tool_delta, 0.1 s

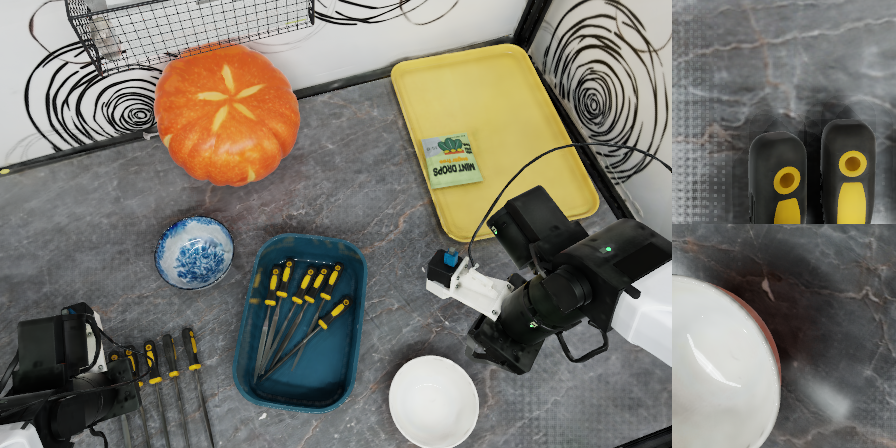R 177 633 134, -29 95 -11, 58 26 77, 25. L -308 733 98, -9 96 27, 95 0 31, 15. Camera 754, 0 90 43, 100 0 0

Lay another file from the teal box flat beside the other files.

R500500500500500500501 L501498502500501500485
